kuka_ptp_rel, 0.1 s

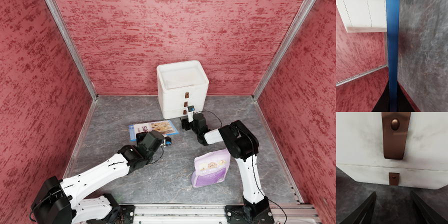R joints 26 132 68 40 5 3, 528 -65 35, 86 32 -40, 35 -94 0, 72. L joints -46 69 47 -25 -43 55, 298 166 190, 83 13 -54, -54 -5 -84, 9. Camera -123 60 879, 64 -1 -77, 0 -100 1

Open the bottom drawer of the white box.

R: PTP_REL {A1 -0.04, A2 1.41, A3 0.39, A4 2.44, A5 0.01, A6 -0.10}
R: GRIP(71.7)
L: PTP_REL {A1 0.02, A2 -0.01, A3 -0.02, A4 -0.01, A5 0.08, A6 0.09}
L: GRIP(0.0)
